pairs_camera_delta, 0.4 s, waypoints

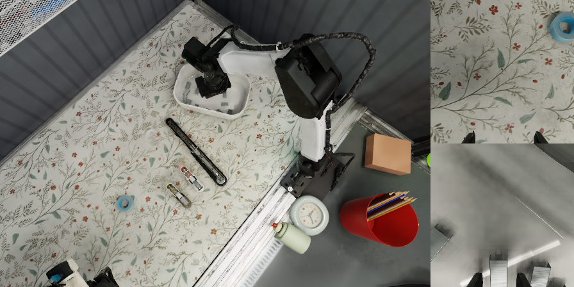R -11 -181 821, -6 13 99, 93 -35 10, 23. L -281 327 561, -30 -14 94, 80 -58 17, 47. Camera 760, 0 -27 -96

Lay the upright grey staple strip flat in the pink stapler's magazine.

R: position x=-2 y=-2 z=+1 rotation rx=+0.5 ry=-0.5 rz=+0.2 grip=+1 | L: position x=+0 y=+0 z=+0 rotation rx=+0.0 ry=+0.1 rz=+0.0 grip=+1
